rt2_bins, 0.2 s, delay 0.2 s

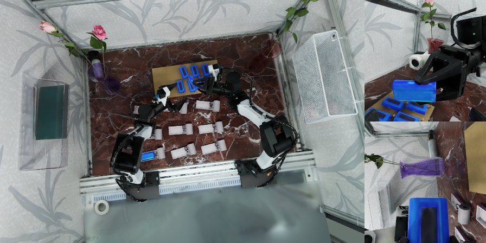R 427 -27 180, 35 91 -21, -10 -18 -98, 37. L 390 51 203, 45 -89 10, -89 -44 15, 86. Camera 108 72 1103, 16 -2 -99, -11 -99 0

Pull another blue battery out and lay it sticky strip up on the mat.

0 134 133 123 112 121 128 255 115 140 127 138 144 137 21
